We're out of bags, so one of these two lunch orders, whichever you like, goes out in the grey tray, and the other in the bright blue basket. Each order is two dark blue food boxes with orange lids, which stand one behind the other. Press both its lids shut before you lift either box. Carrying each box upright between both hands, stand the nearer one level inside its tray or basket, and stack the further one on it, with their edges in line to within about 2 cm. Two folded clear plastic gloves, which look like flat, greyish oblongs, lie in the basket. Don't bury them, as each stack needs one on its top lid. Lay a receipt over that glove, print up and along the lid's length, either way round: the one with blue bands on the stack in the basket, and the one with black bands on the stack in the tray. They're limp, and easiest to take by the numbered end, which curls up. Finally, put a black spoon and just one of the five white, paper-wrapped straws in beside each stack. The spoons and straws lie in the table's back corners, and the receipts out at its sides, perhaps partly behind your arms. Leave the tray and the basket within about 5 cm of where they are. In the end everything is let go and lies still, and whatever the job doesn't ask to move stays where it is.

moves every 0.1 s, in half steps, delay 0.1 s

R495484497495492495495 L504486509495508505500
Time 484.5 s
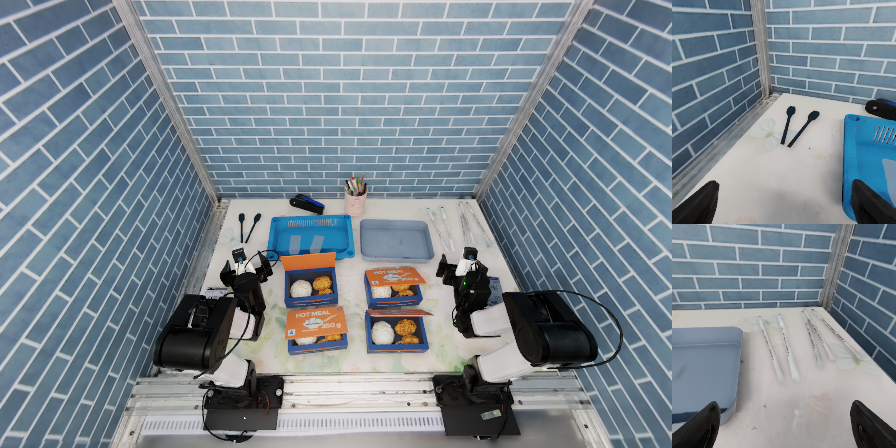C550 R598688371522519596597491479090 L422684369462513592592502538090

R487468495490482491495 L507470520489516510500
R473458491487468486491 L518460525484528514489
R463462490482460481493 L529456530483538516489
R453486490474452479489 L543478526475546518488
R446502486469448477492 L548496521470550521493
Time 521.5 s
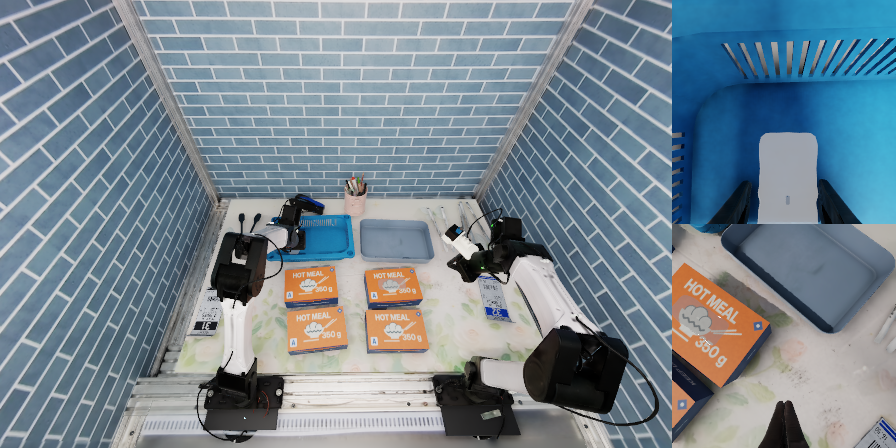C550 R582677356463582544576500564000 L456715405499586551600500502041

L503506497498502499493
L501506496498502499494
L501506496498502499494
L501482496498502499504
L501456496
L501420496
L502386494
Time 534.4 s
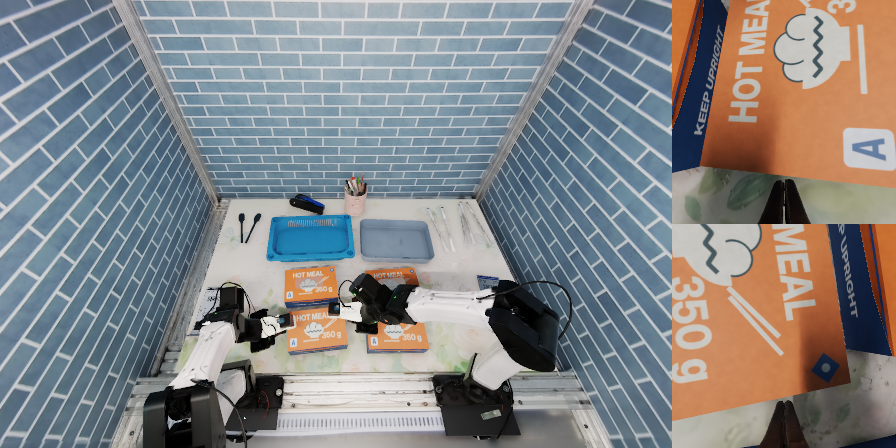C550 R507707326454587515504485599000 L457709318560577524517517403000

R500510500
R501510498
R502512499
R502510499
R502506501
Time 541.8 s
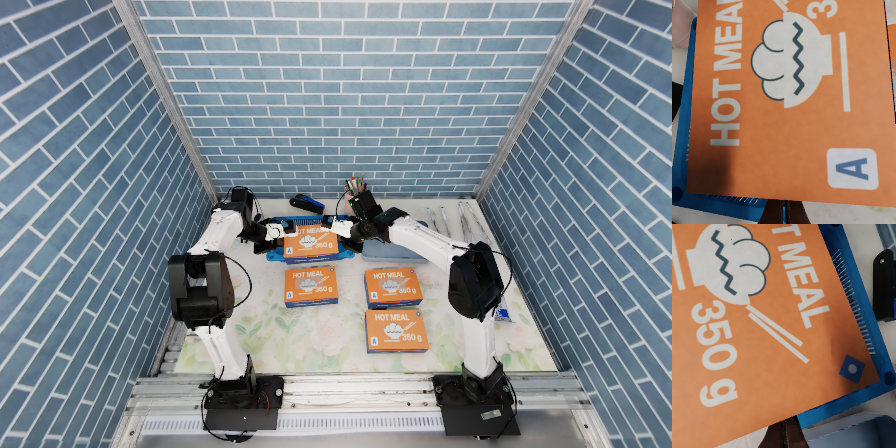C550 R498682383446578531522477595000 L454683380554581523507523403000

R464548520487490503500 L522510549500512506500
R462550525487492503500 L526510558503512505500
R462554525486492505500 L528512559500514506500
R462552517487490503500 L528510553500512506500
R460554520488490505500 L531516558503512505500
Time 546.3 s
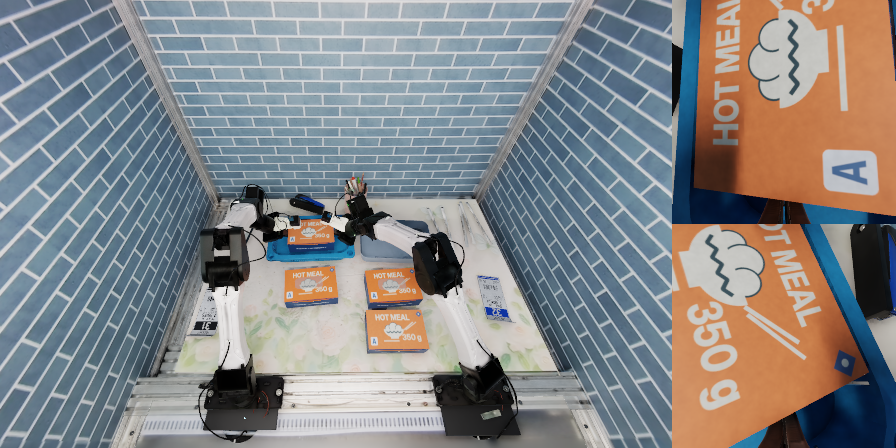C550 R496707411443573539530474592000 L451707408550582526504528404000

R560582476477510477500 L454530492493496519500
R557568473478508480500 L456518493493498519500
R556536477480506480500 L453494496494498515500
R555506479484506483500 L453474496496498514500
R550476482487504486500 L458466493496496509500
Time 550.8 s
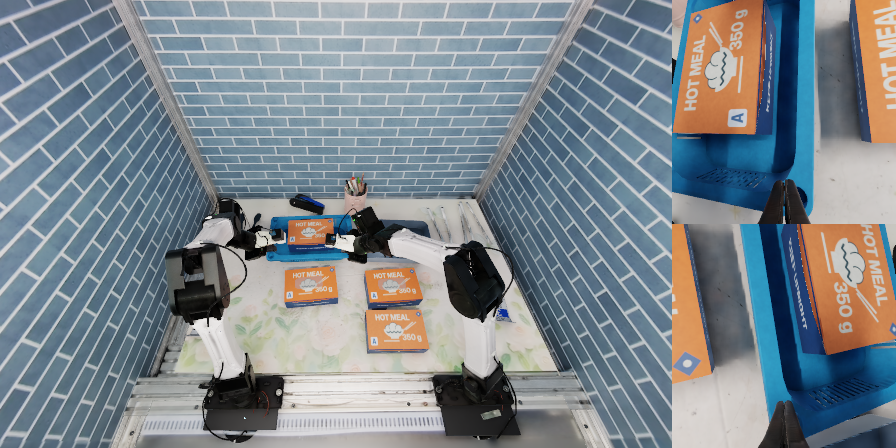C550 R502696379450579535508464593000 L444693379557577529509529405000

R502468445524492496500 L510500453513504489500
R507482425523490491500 L514510431511504488500
R501474447520492495500 L511506449509502490500
R497486456521492497500 L511504451511502490500
R497502462521494497500 L512508447511502490500
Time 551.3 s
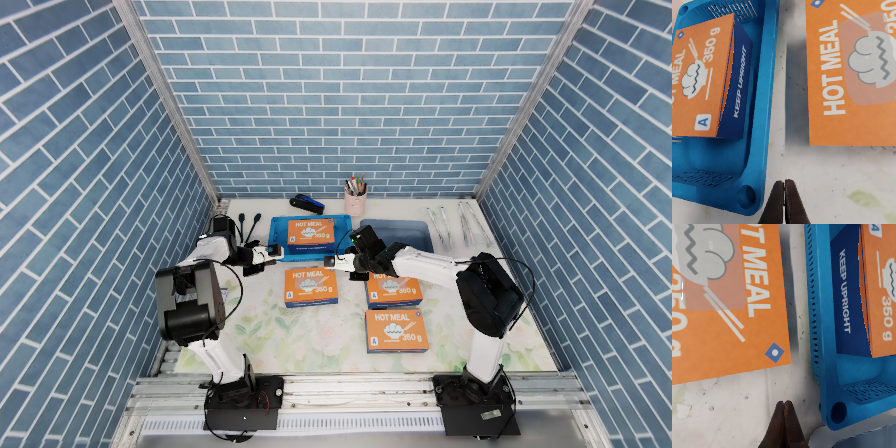C550 R502697366451579537499457590000 L446694368561572532510533406000

R499522450520492495500 L514516429509502488500
R491532465517494496500 L518528432509502488500
R484526490516498502500 L518534447511502490500
R484518512515504506500 L518538461511502490500
R488520515511504505500 L512530476510502492500
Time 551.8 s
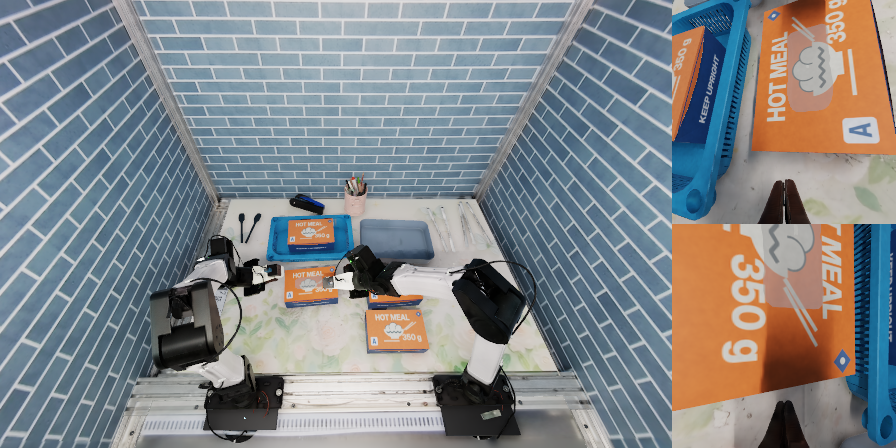C550 R501706358452578539493452587000 L448699355564569533512534407000

R494518507508504502500 L510526492510502494500
R498506501 L510524503509502496500
R499496502 L509524504507502498500
R499496502 L512528501
L511530499
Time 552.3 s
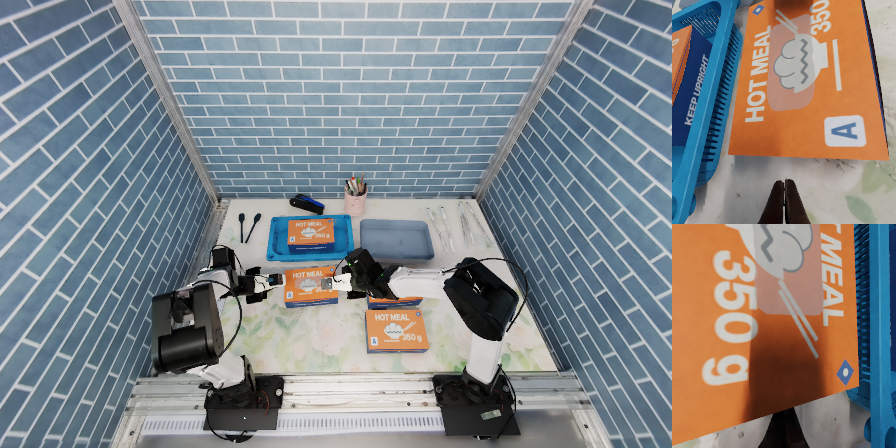C550 R500708360450576542494449586000 L449703354565567537512539409000

L511532497
L514532495495502495500
L514532495495502495500
R500496500 L512528493495502495500
R500496500 L513522491495500495500
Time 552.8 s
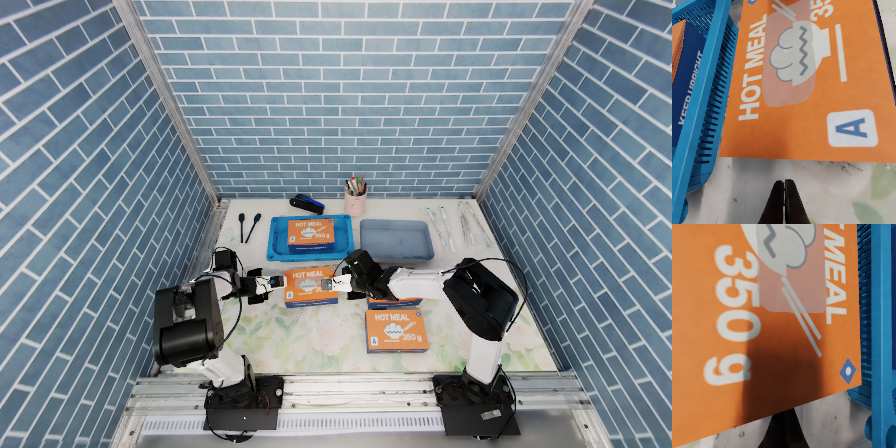C550 R500709359452576543494448585000 L449707354565566537511540409000

R500496500 L513516491495500495500
R500496500 L511514490495500495500
R500494500 L510512492495500495500
R499494502 L511512490493500494500
R499494502 L509512490493500496500
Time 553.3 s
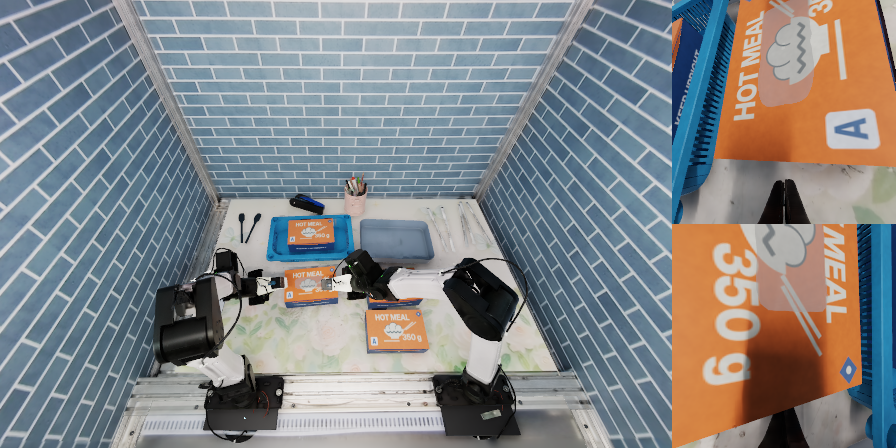C550 R500709359452576543494448585000 L450708354565566537512540409000

R499494502 L506508493
R500496500 L503504497
R499494502
R499496502
R500496500
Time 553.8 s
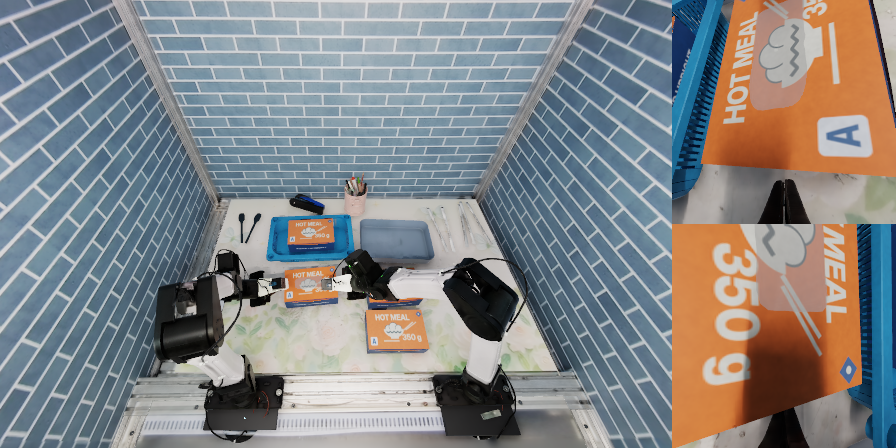C550 R500709359452576543495448585000 L451709353566566536512538408000

R500496500
R500496500
R500496500
R500496500
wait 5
R493500494498498499500 L506500500500504500500
R487500486498496499500 L511500497500506500500
R484500483498494499500 L515500498500508500500
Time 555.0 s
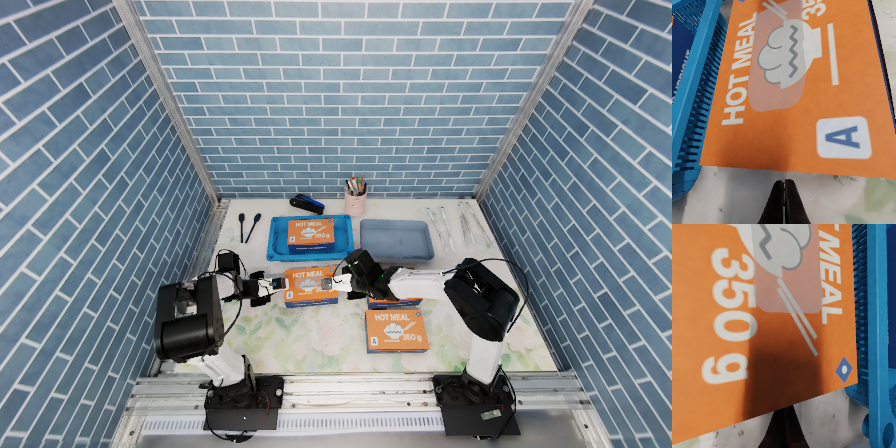C550 R500708359451576543495448585000 L451709353567566535512537408000

R481500478500492500500 L515498498502508501500
R482500481500494500500 L513496499502506501500
R485500486 L508496500
R481492493501494502500 L510492501503504497500
R474484495502494507500 L510490501503504495500
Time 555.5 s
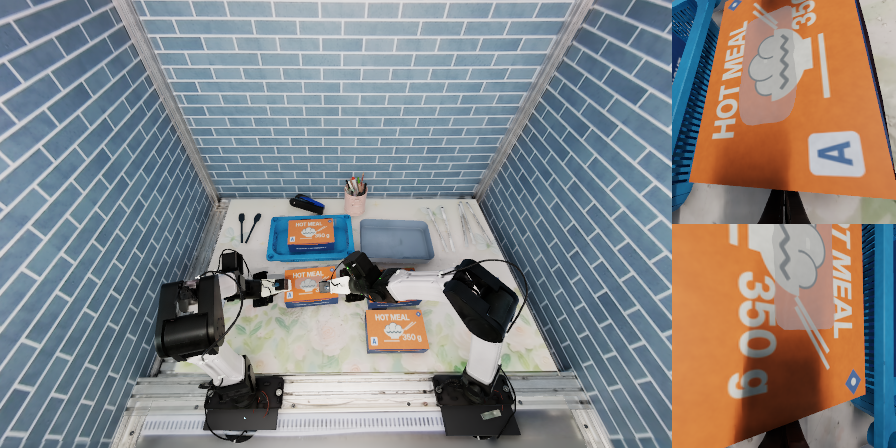C550 R499708357451576542493448585000 L453710353568566533509537408000

R472478495502494509500 L510486501503504495500
R470472494504492509500 L513482499503504495500
R470470494502492509500 L513480499503504495500
R470468494502492509500 L513476499503504495500
R470468494504492509500 L512476501503504495500
R470466496504492509500 L512474501503504495500
R468468498504492509500 L510474503505504495500
R469468498504494509500 L510474503505504495500
R468470498504494509500 L510476503505504495500
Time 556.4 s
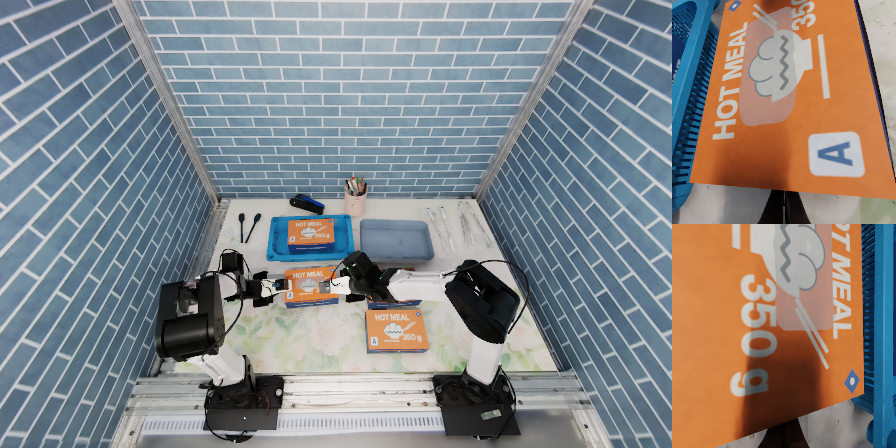C550 R499708357451576542492449585000 L454709352568566533509537407000

R468470498503494511500 L510476503505504495500
R469470500503494511500 L509476504505504495500
R470470503505494512500 L508478508507504496500
R472472503505494512500 L508482510507504496500
R474474504505494512500 L508486508505504495500
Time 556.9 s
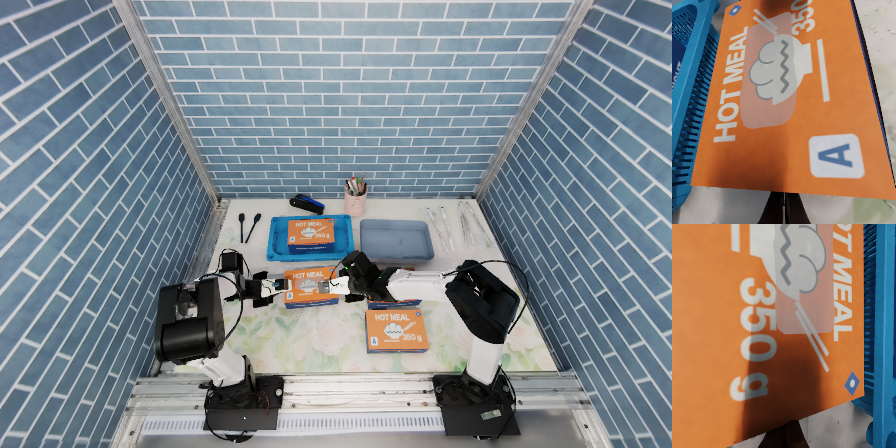C550 R498707356451577541491449586000 L454708352568566532509536407000

R473472501505494512500 L511486505503504495500
R469466500505494514500 L512484503504504493500
R469458500505492514500 L514476504504504493500
R469448500507492514500 L514466502504504493500
R469442500507492514500 L514460504506504493500
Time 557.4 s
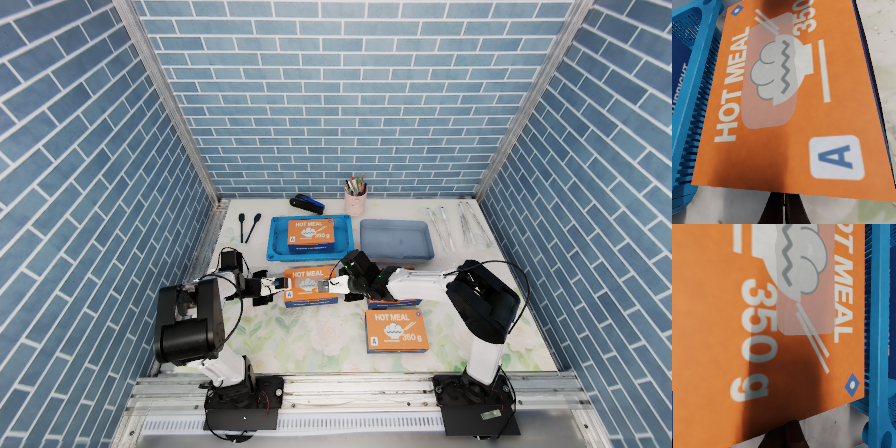C550 R498706357451577541492449586000 L454707352568566533509537407000

R469440498507492514500 L514456502504504493500
R471450499505492514500 L513468499502504492500
R471460499505492514500 L513480497500506492500
R469470498505492514500 L515490498500506492500
R469474498505492514500 L515492498500504492500
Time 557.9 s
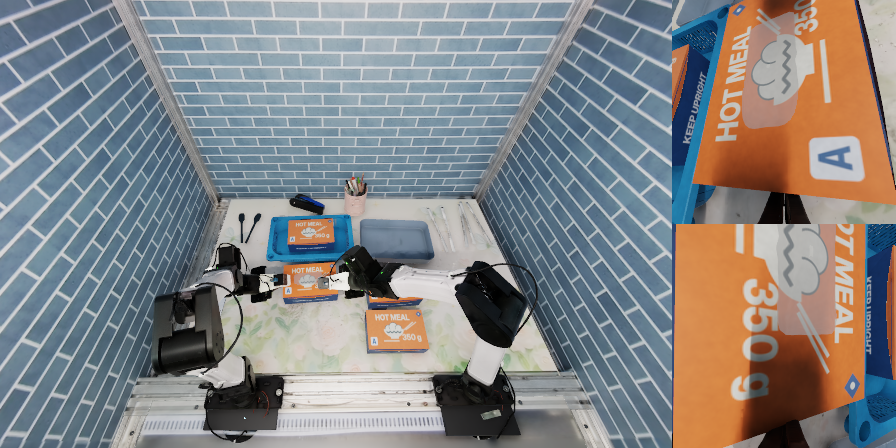C550 R498701357450576541492448585000 L454702353567566534509539408000

R469474498505492514500 L515492500500504492500
R469474498505492514500 L515492500502504492500
R469474498505492514500 L515492500502504492500
R469474498505492514500 L513492499500504492500
R476460496502494509500 L514476487494504492500
R485446494498494506500 L514460477487504493500
R486424492498494506500 L513436481490504491500
R484410492500494508500 L512422487494504492500
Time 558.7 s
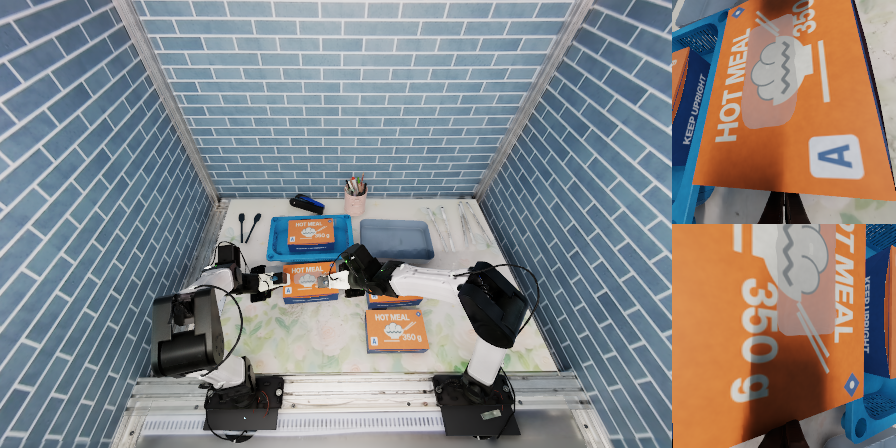C550 R498698357451577541491449586000 L454699352568566532509536407000

R482408497499490510500 L513420499496504493500
R478410505499488512500 L511420507498504493500
R474440528498484514500 L510444534498504493500
R471468548496482514500 L510466556495504495500
R470492544496482514500 L511488552493504494500
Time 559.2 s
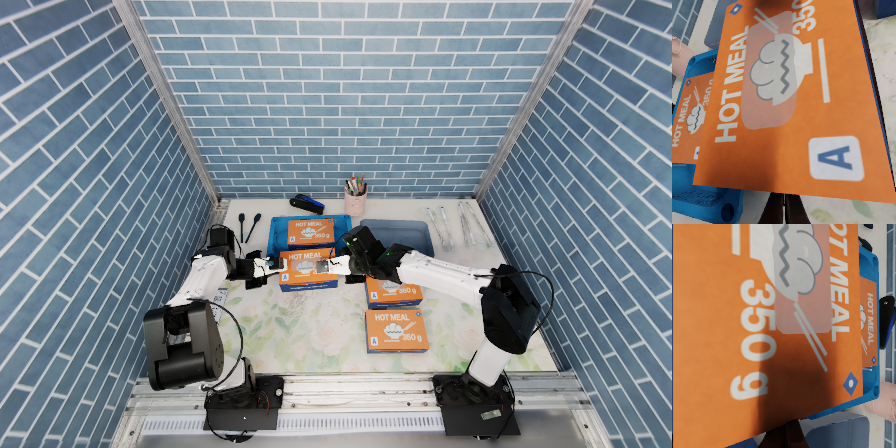C550 R497681360449575541493448585000 L453683356568566533509538408000

R470518552495482511500 L511506561491504494500
R469532554494480509500 L512510567495504495500
R471530548494480509500 L511506563497504495500
R471526555495480511500 L512504571
R473524557493480511500 L513504576497504497500
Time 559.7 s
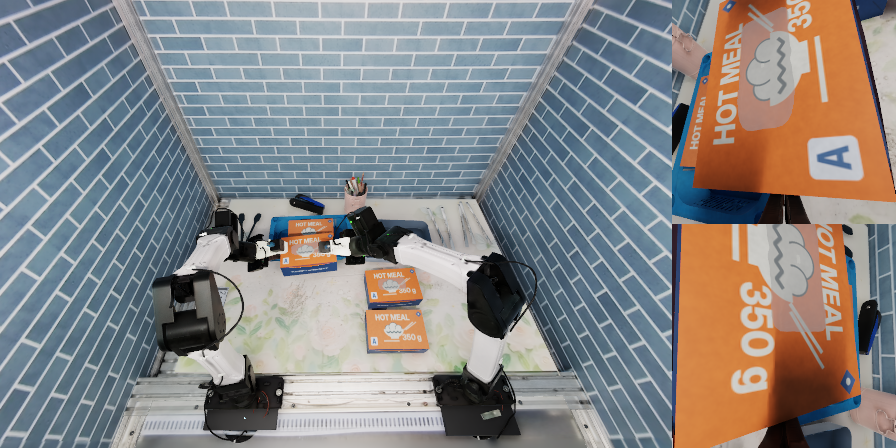C550 R497680374444573540494449586000 L453683369569566531508535407000

R472524544494482509500 L513504563497504497500
R473532547492482508500 L513510568495504497500
R472540544489480510500 L515514568494504498500
R473540534490480508500 L515514560494504498500
R475546539489480510500 L519514563494506498500
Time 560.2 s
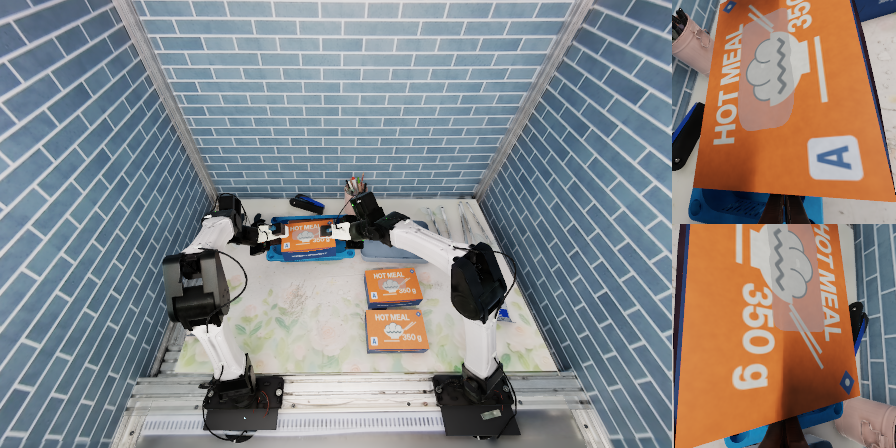C550 R496680390440570539495448585000 L452683385569566530507536407000

R473548539487480509500 L518514567492506498500
R474544530488480507500 L516514556494504498500
R474544530490482508500 L519518555497504497500
R474546520490482506500 L521518545494504498500
R473544524490482508500 L520516551496506499500
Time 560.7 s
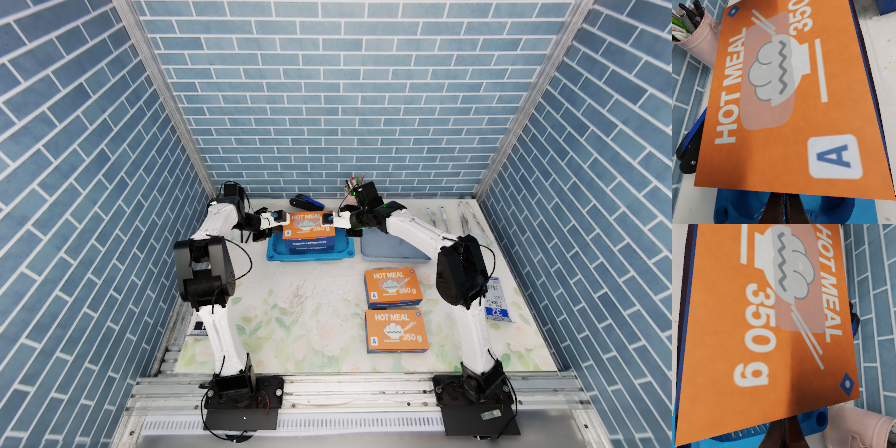C550 R495681400437568537495449586000 L451683397569566529506535407000

R474544520492484508500 L523516547496506499500
R475546502490484506500 L525520525494506498500
R475550493491484504500 L525526517494504498500
R473552493491484504500 L524530512494504498500
R474552497493484504500 L525530517496504499500
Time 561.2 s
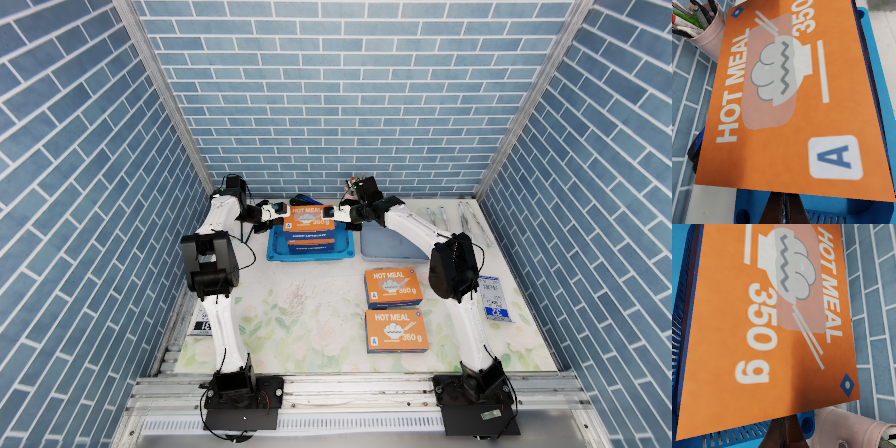C550 R495682406435567537496449586000 L451683403569566530505536407000

R473552499493486504500 L524532521497506497500
R474550497493486504500 L524532521499506498500
R474548497495486505500 L526530519
R474548497495486505500 L527528517
R475544493495486505500 L525524515
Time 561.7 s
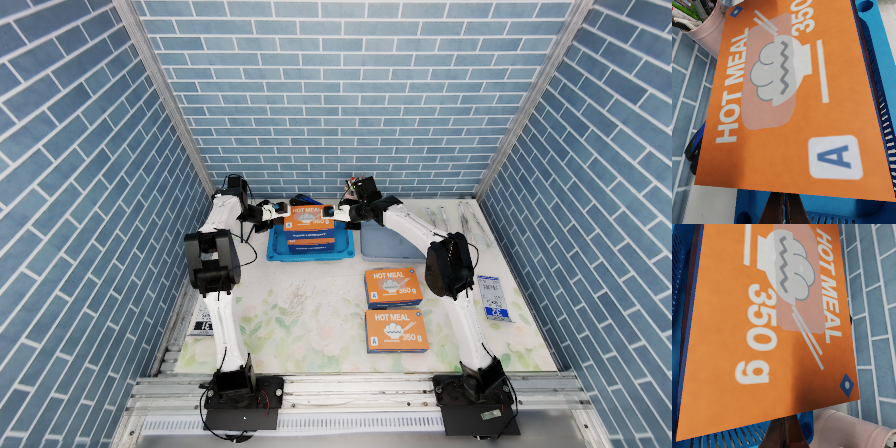C550 R495684409435566537496449586000 L451686406569566529505535407000

R475540492495486505500 L526520513
R476538488495486505500 L525518508
R476538488495486505500 L527516509
R476538488495486505500 L525518507
R474538487495486505500 L525518507
R474538487495486505500 L525518507
R474538487495486505500 L525518507
R471550491497486505500 L523532508
R469562494498486506500 L522546510501504498500
R471580492497486505500 L521558507498504499500
R474594487493488502500 L520570503496504499500
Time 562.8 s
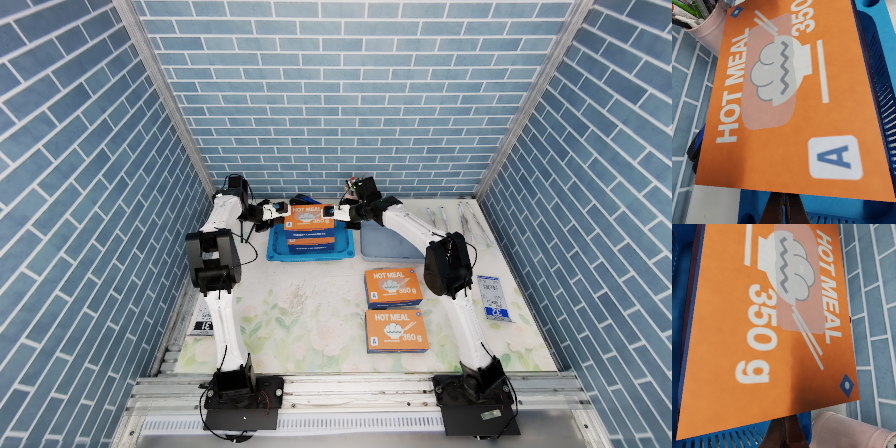C550 R495685410434565537496447585000 L451687407569566530505537407000

R476596479489488501500 L521570499492504498500
R477594477489488501500 L521566497492504498500
R479588476487488501500 L521558497494504500500
R480584474488488499500 L520554495494504500500
R480580474488488499500 L520550495494504500500
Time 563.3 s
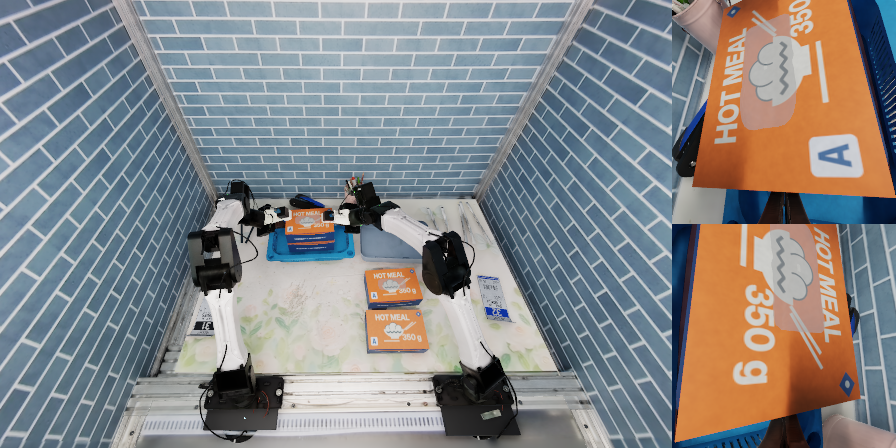C550 R495691411434565537496447585000 L451692407569566529505536407000

R480580472488488499500 L520550495494504500500
R508578486487494495500 L494546500495498505500
R538576497484500490500 L467544506495494511500
R558574507483504485500 L448542509498488516500
R559562505485504486500 L444528508496490514500
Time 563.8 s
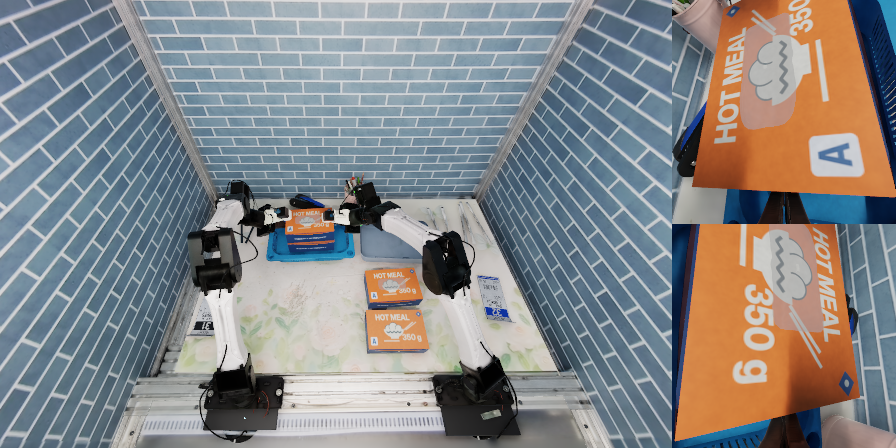C550 R495691411434565537496447585000 L451692407569566529505536407000

R557550502485506486500 L445518506497490512500
R554524500487504486500 L447492505497494510500
R556496500488504489500 L448472503499494510500
R552472499492504490500 L454458501498496506500
R550460497492506490500 L462462494497496503500
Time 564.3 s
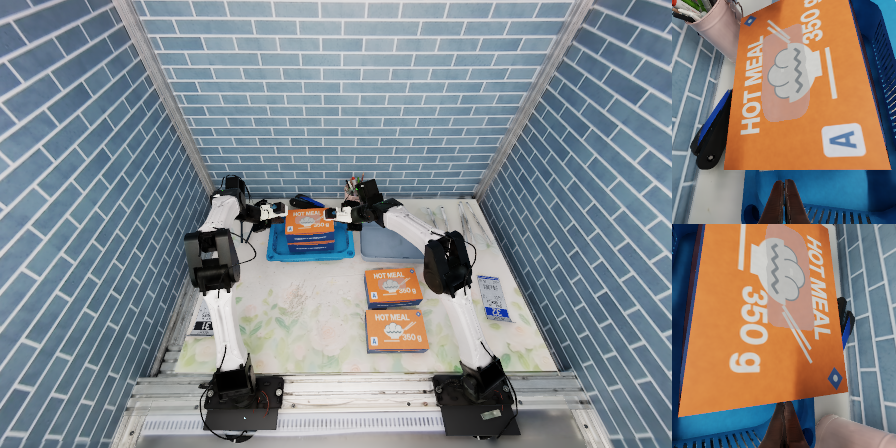C550 R496686412432564536495447585000 L448684409569565532505540408000

R541464492494504492500 L470468490495498503500
R536474489492504492500 L472478487493498502500
R538508489488504489500 L471496491495496505500
R539534494485506486500 L469514494492494506500
R542550497486506484500 L466524497494494509500
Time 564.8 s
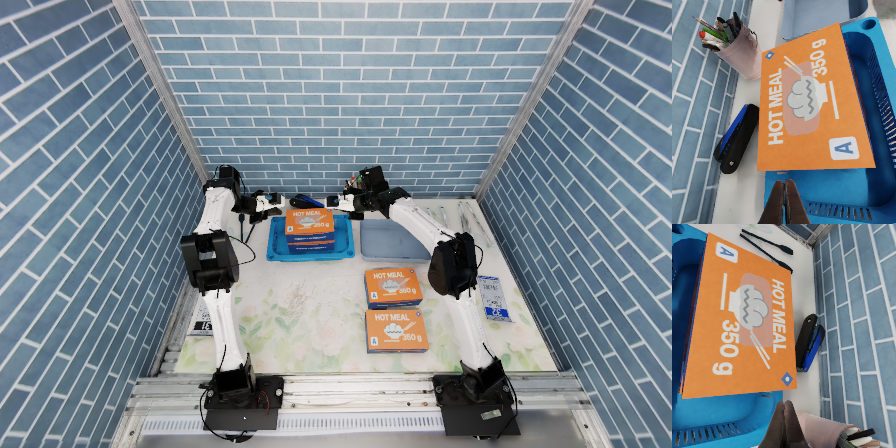C550 R496672411429559538496443582000 L449675408572562531505540409000

R542554498486508484500 L465524499496492509500
R541552500486508484500 L464524503496492509500
R541552500486508484500 L464524503496492509500
R535548501487506486500 L467524502496494509500
R530542504490506489500 L477524502496494509500
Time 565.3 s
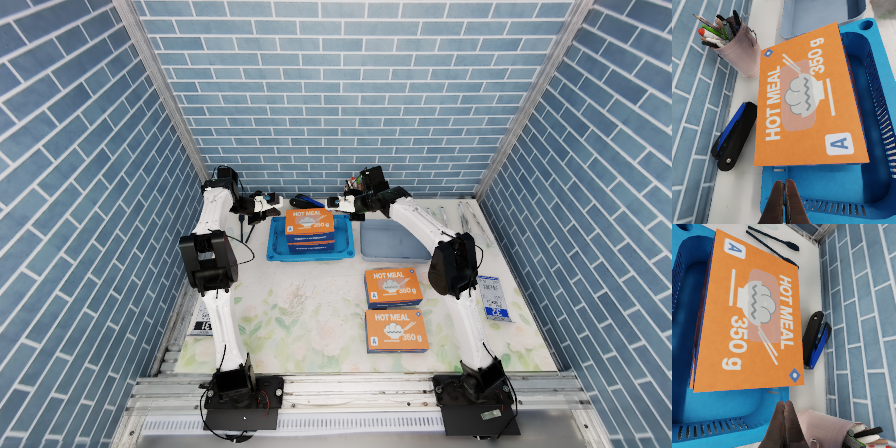C550 R498674410431563536494446584000 L446676407571562532506539408000

R522534504494506492500 L487522503496498507500
R510528501495504495500 L496518501497500505500
R501520498 L500516500
R496508499 L501512502
R496504501 L501510502
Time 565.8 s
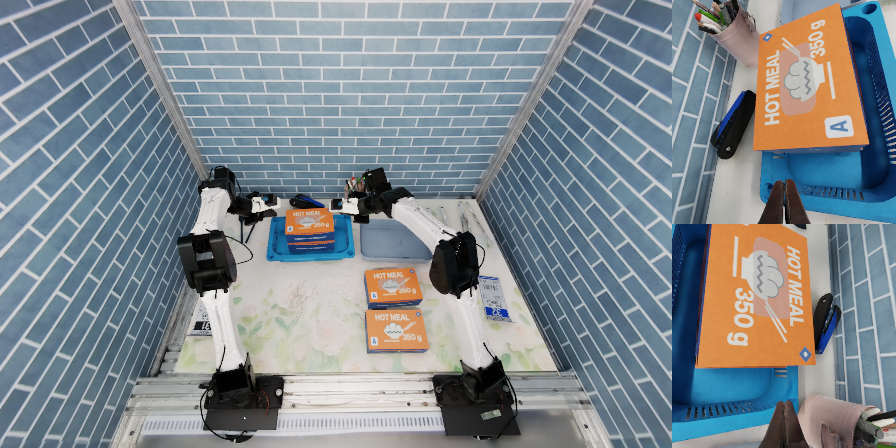C550 R502678411435567536495449586000 L444677407569565532506539408000

R496502501 L504508501
R496504501 L504502501
R498504501 L504496501
L501494502
L501494502
L499494502
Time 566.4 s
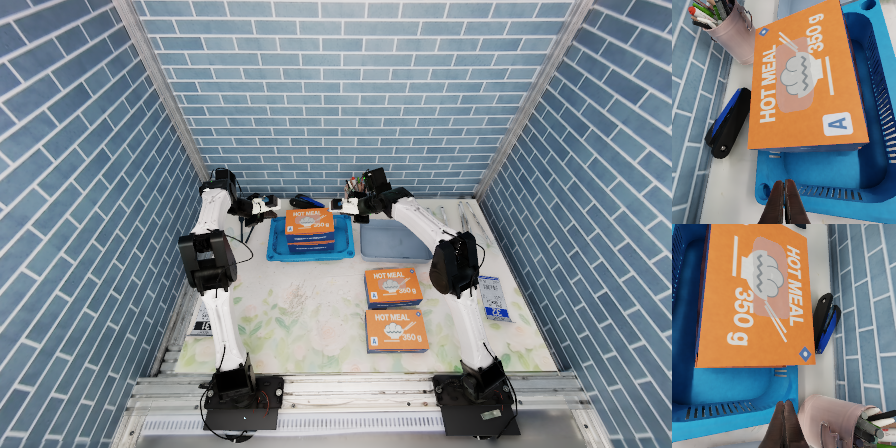C550 R502678411435567536495448586000 L444679407569566531506538407000

hold
R498504499
R498504499
R498504499
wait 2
R516508479 L511506472499500502500
R534514457496502501500 L521512443498500506500
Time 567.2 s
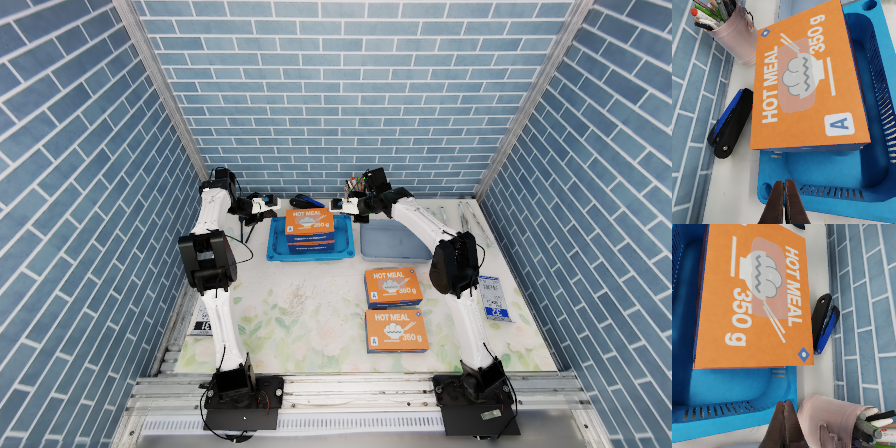C550 R502679411435566537495448585000 L444679407569566531506537407000

R537506452 L520508437498500506500
R539462454505502505500 L520484439508498510500
R537428460513502512500 L517474442513498514500
R545432448512502511500 L517486426509496515500
R530440464510502509500 L511488451507496512500
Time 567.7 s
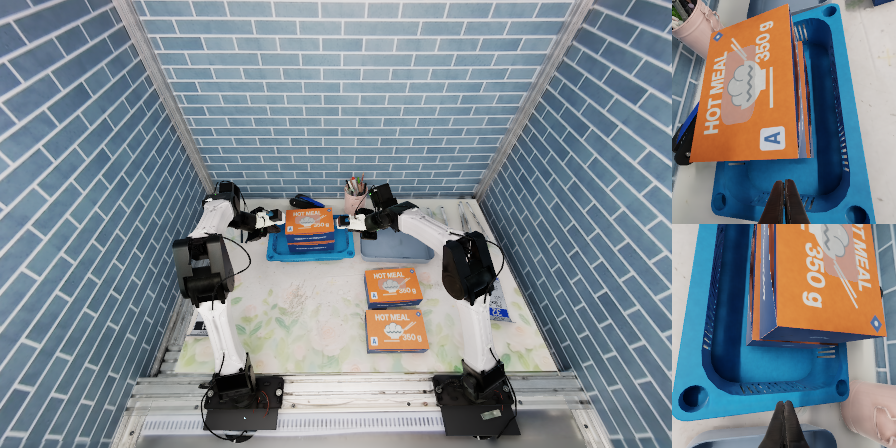C550 R511688397438572531494456590000 L449683391567569526503532405000

R528454462508502508500 L512496454507496512500
R532468455506502508500 L517502449506494510500
R546478435500502506500 L525508426501494511500
R533464459504502507500 L518496447504494509500
R532458463506502508500 L520492456508492508500
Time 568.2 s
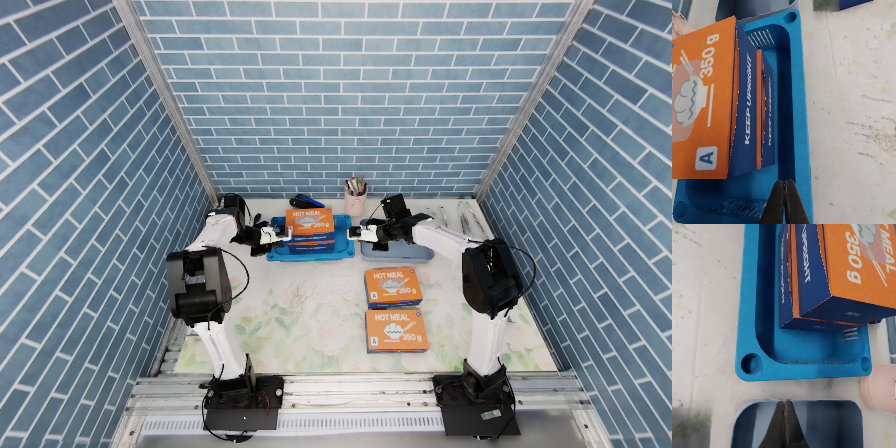C550 R518689388438573530495458591000 L453685379564573525502531405000

R534462457506502508500 L525498451508492508500
R546476435502502507500 L535510430504490507500
R532472455502502507500 L527500453505492505500
R530472456504502507500 L527498460507490506500
R533474453504502507500 L531502461507490504500
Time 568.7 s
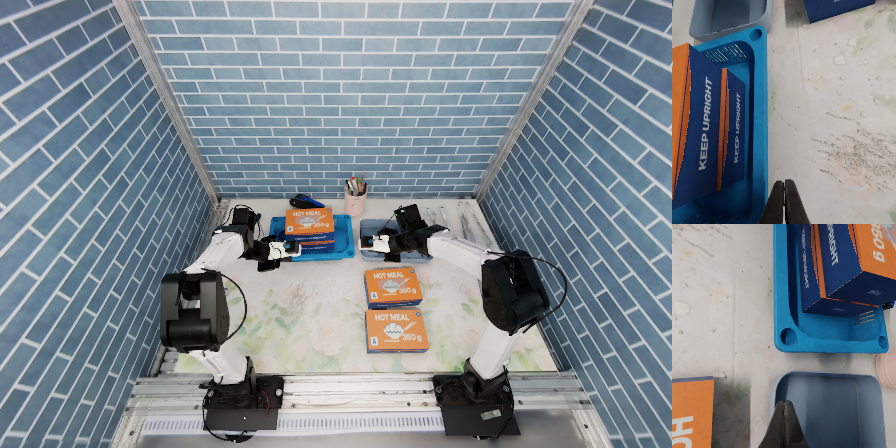C550 R526689378438572531498459591000 L460686367562574526501532405000

R544484435500502506500 L538512440505488505500
R532478455 L532504457505490503500
R530476456503500505500 L530500462508488502500
R534482449503500505500 L532502463508488502500
R545490431499500504500 L539510444505486503500
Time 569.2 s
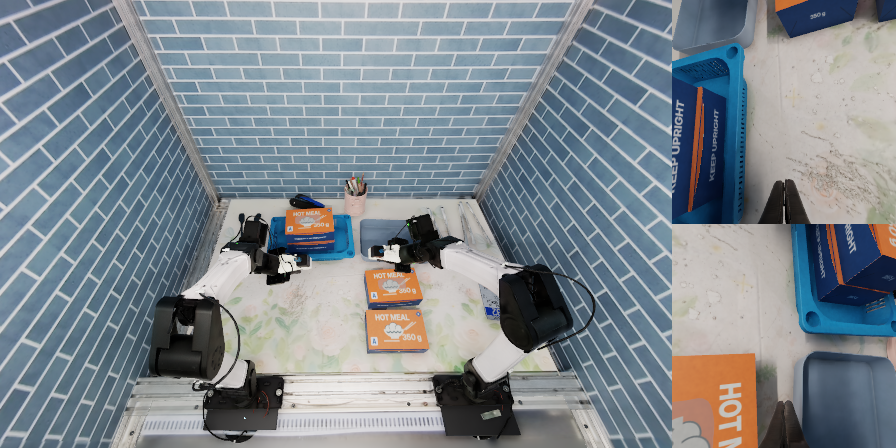C550 R533690368438572530500461592000 L468688356560575526502532405000

R534486449 L530504462506488502500
R532486450501500504500 L527502466506486500500
R535492443499500504500 L531506467506484500500
R546500427495500503500 L540512448506484502500
R533492446 L532504465506488500500
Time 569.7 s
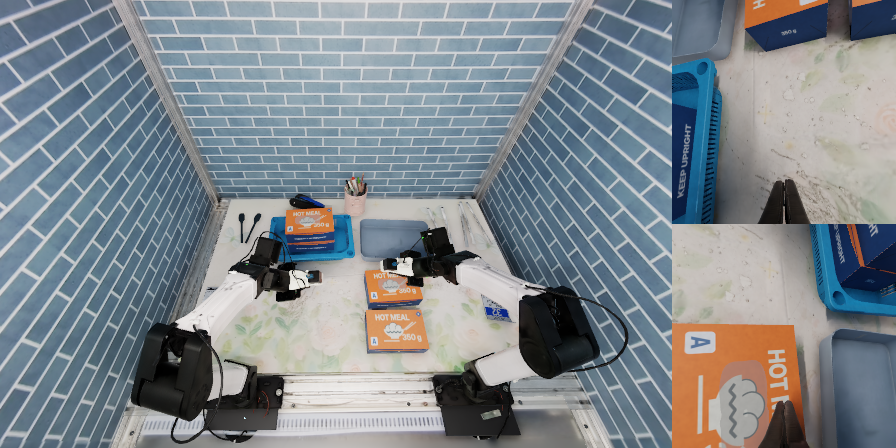C550 R541692357438573530503463593000 L476691344559576526502531405000

R531494444 L529502475507484498500
R535500437495498503500 L535506476507480498500
R545508421493500502500 L550514457507482498500
R533500438 L536506472509484496500
R531502438496496501500 L535502486510478492500
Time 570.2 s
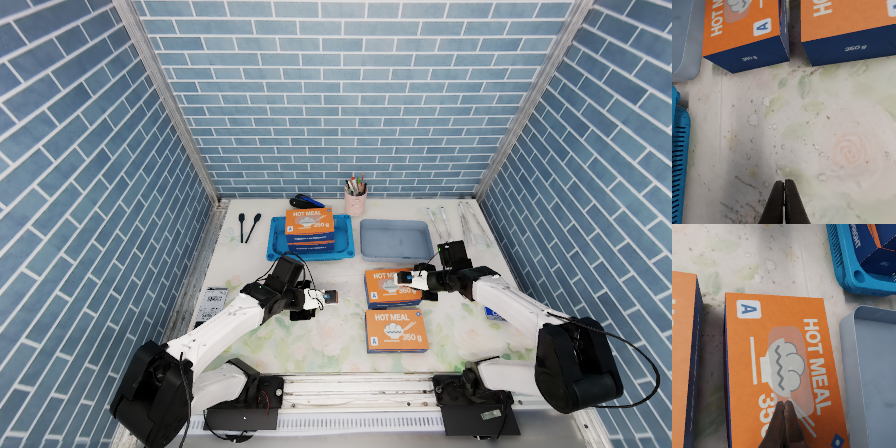C550 R549693347439573531505465593000 L487694331558578525501530405000

R534504432493496502500 L542502490511474490500
R544510418491498502500 L562504477511478490500
R530506431491496502500 L546498489511480488500
R527508428491496502500 L546496499512474487500
R532510424491496502500 L551500501512472485500
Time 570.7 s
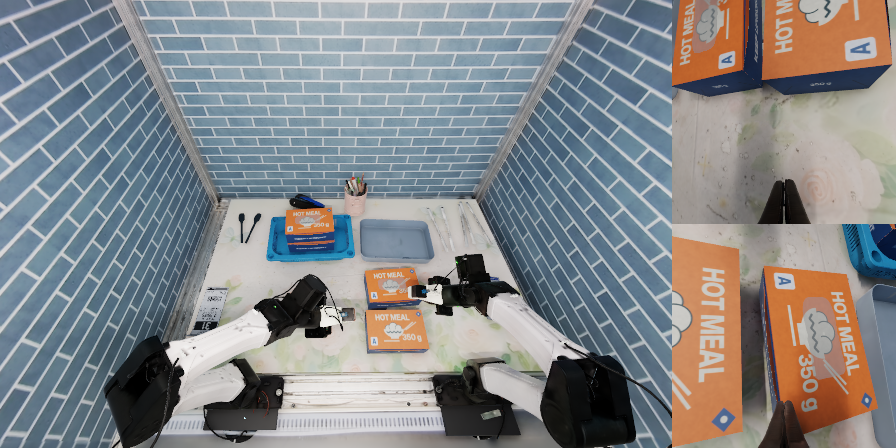C550 R557694337439573531506466594000 L496696323558577528504531405000

R543514412489498501500 L569506487512476485500
R526508430491496504500 L550500497510478484500
R516522430489492503500 L548506506511474482500
R512532431488492505500 L547510510511474480500
R514536429491494504500 L553518501511478482500
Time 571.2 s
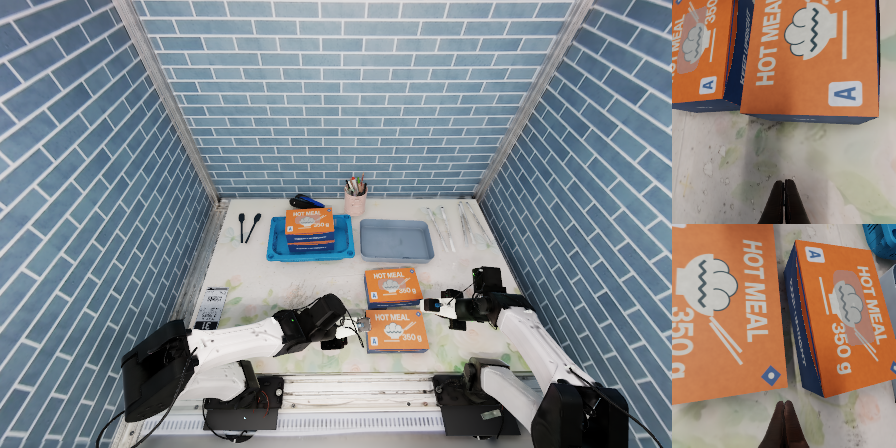C550 R565697328441575530508469595000 L507700318557575532509533406000

R509526442495494505500 L545510501511480482500
R496522460497492505500 L533502515511480480500
R489522472498492506500 L521502522511482482500
R485522479498494506500 L513508522508486484500
R487518488499496504500 L510508519508488486500
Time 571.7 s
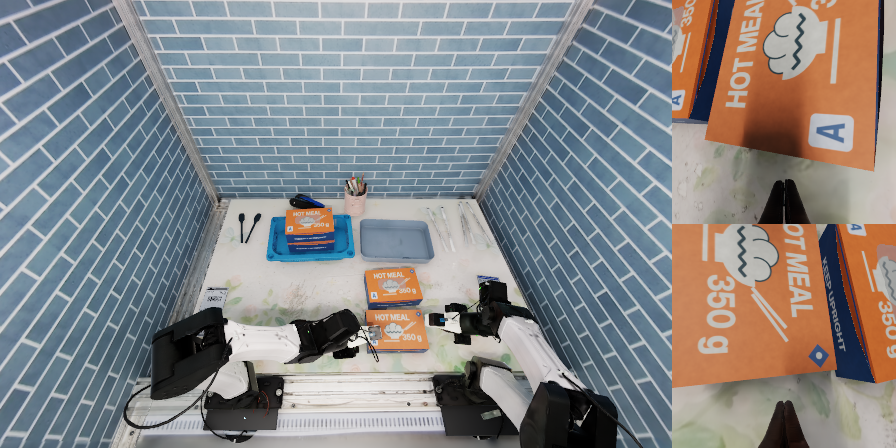C550 R568704321440576527507471596000 L513707315557574536514534407000

R487514493 L511504515508490486500
R487512495 L511500515508490486500
R487514493 L511498515508492486500
R490514491497500505500 L509500513507492487500
R490512491495500505500 L507498512507492487500
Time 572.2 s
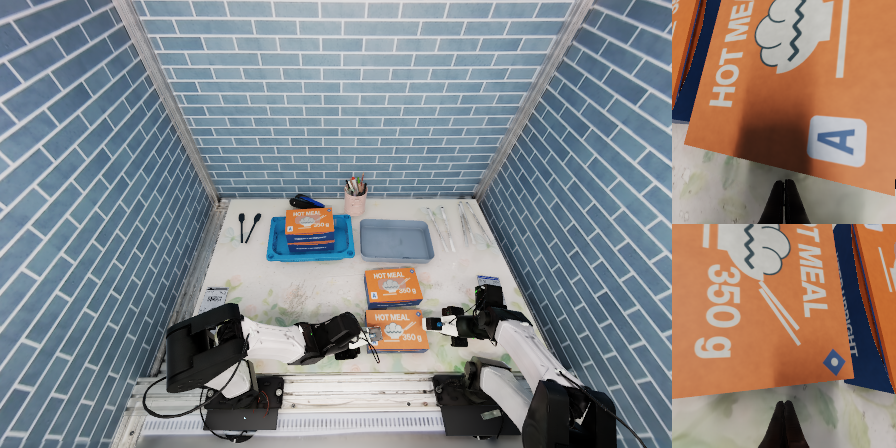C550 R566708321440575528505469595000 L514711316557573537515535407000

R492506492497500505500 L505494512507492487500
R492500492 L503490511507492487500
R492498490497502505500 L501486513507492489500
R492498490495502505500 L501488511507492489500
R493498488493502504500 L499488510506492491500
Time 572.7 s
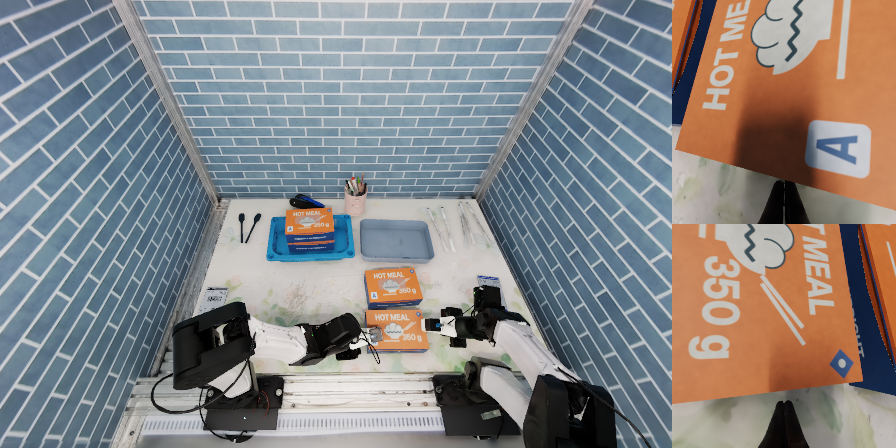C550 R566709321440575528505469595000 L515712316558573537515535408000

R493500488493500504500 L499488510506492491500
R494500490 L499488510506492491500
R496500493 L502488509504494493500
R497500495 L505488505503496495500
L505488503
